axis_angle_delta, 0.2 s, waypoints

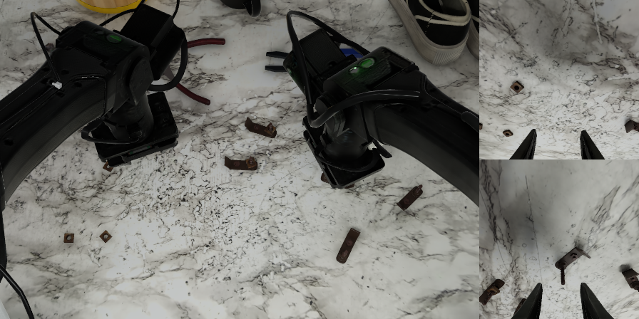R 290 -108 53, 1 2 -100, -90 -44 -2, 37. L 304 158 65, -3 1 -100, 36 -93 -2, 43. Camera -1 9 858, 35 2 -94, 1 -100 -1

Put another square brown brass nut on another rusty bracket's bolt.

right position: -0.3 0.2 -1.9; rotation: -0.33 0.36 -0.87 1.7; gripper: 3.8
left position: 0.0 4.1 0.4; rotation: -0.01 -0.06 1.00 30.4; gripper: 4.4
